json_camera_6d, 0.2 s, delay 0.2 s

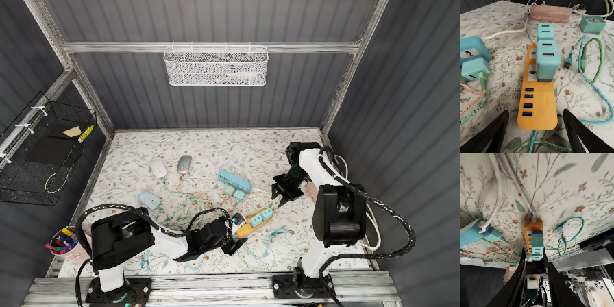R 176 175 836, -33 74 58, 55 65 -52, 35. L 30 298 864, 69 1 73, 54 66 -52, 82. Camera 885, 0 -63 -78
{"right": {"position": [0.176, 0.175, 0.836], "rotation": [0.764, -0.146, 0.629, 0.552, 0.653, -0.519], "gripper": 0.035}, "left": {"position": [0.030, 0.298, 0.864], "rotation": [0.487, -0.750, -0.449, 0.540, 0.662, -0.520], "gripper": 0.082}}

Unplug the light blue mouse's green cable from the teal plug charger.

{"right": {"position": [0.166, 0.187, 0.844], "rotation": [0.738, -0.073, 0.671, 0.544, 0.652, -0.528], "gripper": 0.036}, "left": {"position": [0.036, 0.297, 0.870], "rotation": [0.479, -0.757, -0.444, 0.547, 0.654, -0.523], "gripper": 0.083}}
